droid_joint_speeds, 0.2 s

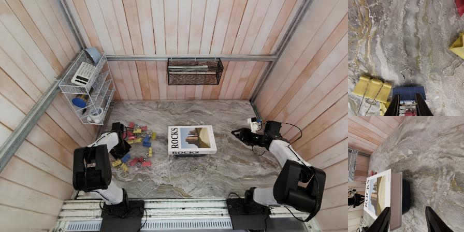R joints -21 79 45 -23 -49 11, 334 -296 152, 61 58 -54, 0 -68 -73, 47. L joints 8 93 52 -43 -5 -39, 277 358 37, 9 10 -99, 73 -68 -1, 20. Camera -122 61 883, 63 -1 -78, -2 -100 0

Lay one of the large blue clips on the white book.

[0.00, 0.00, 0.00, 0.00, 0.00, 0.00, 0.46, 0.02, -0.18, 0.29, -0.47, 0.01, 0.03, 1.00]
